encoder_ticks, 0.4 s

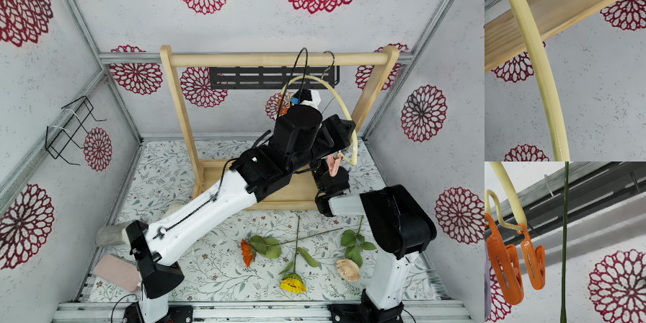R joints 14 114 51 82 -1 25, 498 -175 260, 90 25 36, 38 -84 -38, 1. L joints -56 110 123 -16 0 -61, 310 -180 473, 54 -84 -4, -40 -30 86, 7. Camera -59 59 798, 64 -1 -77, -1 -100 0
2209,3346,2627,2980,2040,2331,1,1407,3301,3451,1867,2046,1357,7

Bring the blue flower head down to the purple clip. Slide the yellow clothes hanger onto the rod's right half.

2209,3346,2627,2980,2040,2331,0,1408,3299,3445,1872,2047,1357,46
